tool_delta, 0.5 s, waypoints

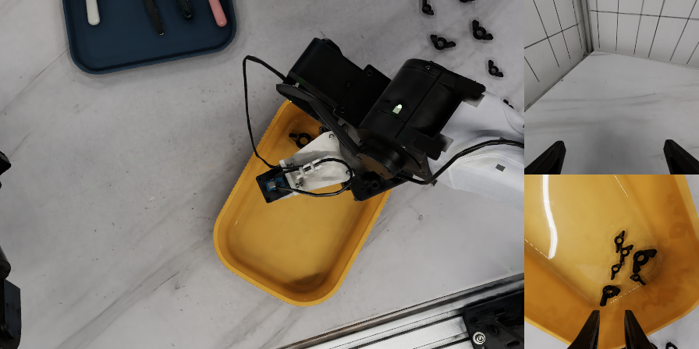R 93 688 127, -7 100 7, -40 -9 91, 25. L -394 673 131, -57 32 76, 79 -3 61, 91. Camera 772, -1 99 15, 100 1 0

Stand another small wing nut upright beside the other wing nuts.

R503497560496497497501 L500500500500500500501
